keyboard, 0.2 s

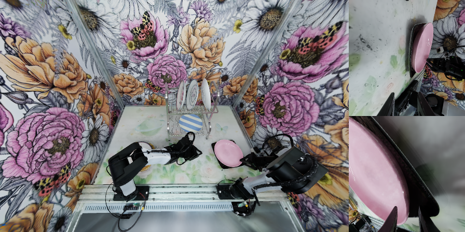R 466 750 233, -48 84 26, 67 54 -51, 29. L 164 704 268, 84 52 14, 51 -85 11, 31. Camera 796, 0 76 65, 100 0 0

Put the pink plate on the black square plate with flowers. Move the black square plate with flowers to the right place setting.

R> d7 r14 s5 k1 l1
